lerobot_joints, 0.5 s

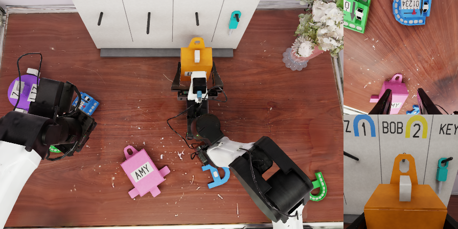R joints 39 125 53 83 36 -8, 467 -77 157, 99 0 15, -1 -100 2, 82. L joints -14 87 72 -62 7 -70, 298 210 141, 18 -18 -97, 80 -55 25, 35. Camera 159 2 859, 24 -1 -97, -2 -100 1
{"right_j1.pos": 39.1, "right_j2.pos": 124.8, "right_j3.pos": 53.1, "right_j4.pos": 83.3, "right_j5.pos": 36.4, "right_j6.pos": -8.1, "right_grip.pos": 85, "left_j1.pos": -13.6, "left_j2.pos": 87.0, "left_j3.pos": 72.2, "left_j4.pos": -61.9, "left_j5.pos": 7.4, "left_j6.pos": -69.9, "left_grip.pos": 37}

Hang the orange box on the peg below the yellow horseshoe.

{"right_j1.pos": 37.6, "right_j2.pos": 122.5, "right_j3.pos": 57.6, "right_j4.pos": 76.3, "right_j5.pos": 34.7, "right_j6.pos": -7.9, "right_grip.pos": 43, "left_j1.pos": -13.6, "left_j2.pos": 87.0, "left_j3.pos": 72.2, "left_j4.pos": -61.9, "left_j5.pos": 7.4, "left_j6.pos": -69.9, "left_grip.pos": 38}
